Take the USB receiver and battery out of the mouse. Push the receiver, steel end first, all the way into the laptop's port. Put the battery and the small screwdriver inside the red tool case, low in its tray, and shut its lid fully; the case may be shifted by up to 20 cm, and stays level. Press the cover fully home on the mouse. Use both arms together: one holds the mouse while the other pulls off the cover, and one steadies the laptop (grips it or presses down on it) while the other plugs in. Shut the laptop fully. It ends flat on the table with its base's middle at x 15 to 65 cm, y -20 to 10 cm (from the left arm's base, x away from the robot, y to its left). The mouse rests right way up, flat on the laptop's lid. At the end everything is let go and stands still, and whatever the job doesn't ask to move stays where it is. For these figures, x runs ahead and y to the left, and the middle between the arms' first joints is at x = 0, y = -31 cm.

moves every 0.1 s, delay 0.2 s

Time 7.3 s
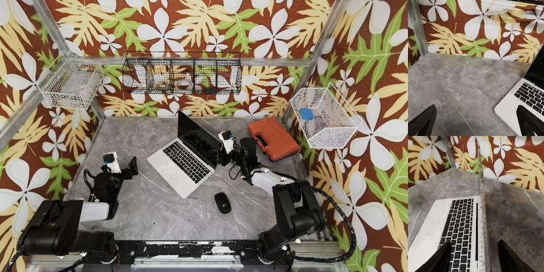C551 R514681381429532562569515571056 L412688369500514599599488501095

R501501500500500500460
R500501500499500500460
R500501500499500500463
R500501500499500500484
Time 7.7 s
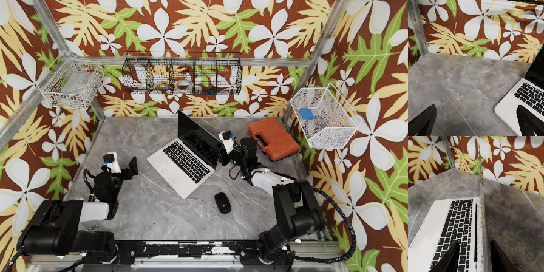C551 R514680381429532562569514571027 L412688369500514599599488501095

R498501498
R498500498
R497500498
R498500498
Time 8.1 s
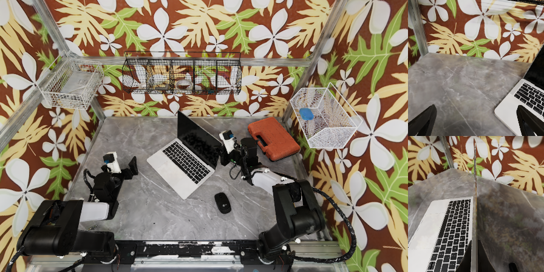C551 R515681381429532563569514571003 L412688369500514599599488501095

R499500498
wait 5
R499495499
R499489499
R499485499
R498481500
R496482503
R494482506500498501498
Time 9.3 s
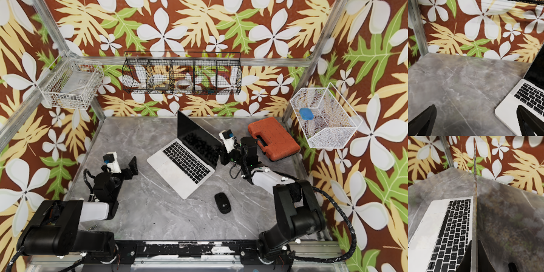C551 R514680382429533563569514571003 L412688369500514599599488501095

R490484511501497502498
R487486514502496502498
R483487519503495503498
R480488522503494503498
